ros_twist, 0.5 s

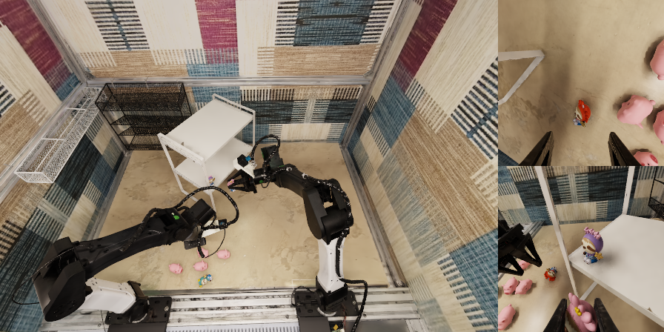R 380 1 178, -11 97 -23, 99 8 -12, 27. L 225 126 97, 35 -1 -94, -91 -22 -34, 51. Camera -117 -60 898, 63 -1 -78, -3 -100 -1

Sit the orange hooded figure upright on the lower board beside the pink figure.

right_twist: {linear: {x: 0.032, y: 0.004, z: 0.018}, angular: {x: 0.07, y: -0.10, z: -0.01}}
right_gripper: {position: 0.020}
left_twist: {linear: {x: 0.037, y: 0.039, z: -0.037}, angular: {x: 0.09, y: 0.25, z: -0.15}}
left_gripper: {position: 0.043}
